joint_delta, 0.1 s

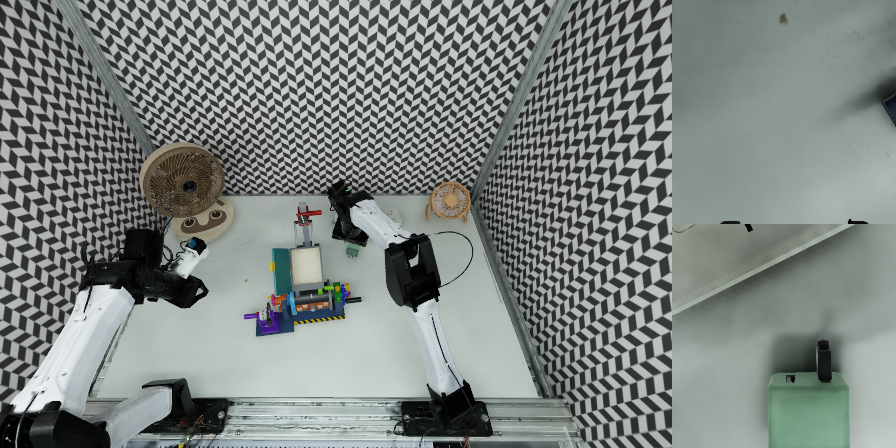R joints 26 137 123 -60 10 43, 487 -98 66, 29 -5 -96, -30 -95 -4, 61. L joints 4 63 57 -61 11 27, 245 292 184, 39 -17 -90, -41 -91 0, 38. Camera -114 -60 871, 64 1 -77, 1 -100 -1

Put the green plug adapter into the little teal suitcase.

R495540490515499500501 L500500500500500500501
